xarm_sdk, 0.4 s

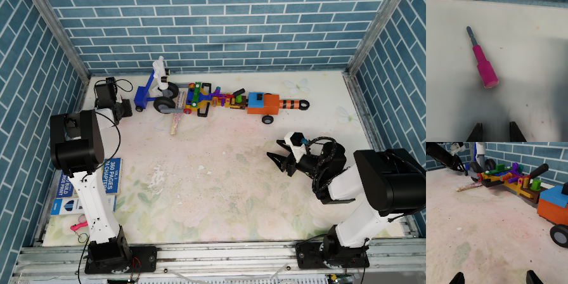R 318 -172 80, 63 74 -22, 76 -65 0, 55. L 566 394 13, 72 13 -68, 16 -99 -1, 26. Camera -100 31 833, 51 0 -86, -2 -100 -1
right.set_servo_cartesian([318.3, -172.3, 79.5, 179.5, -77.3, 50.0])
right.set_gripper_position(507)
left.set_servo_cartesian([565.6, 394.0, 13.5, -178.8, -47.3, 8.4])
left.set_gripper_position(241)

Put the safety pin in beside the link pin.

right.set_servo_cartesian([318.3, -172.3, 79.5, 179.1, -77.5, 50.5])
right.set_gripper_position(510)
left.set_servo_cartesian([586.2, 404.4, 54.1, -180.8, -55.8, 11.4])
left.set_gripper_position(243)
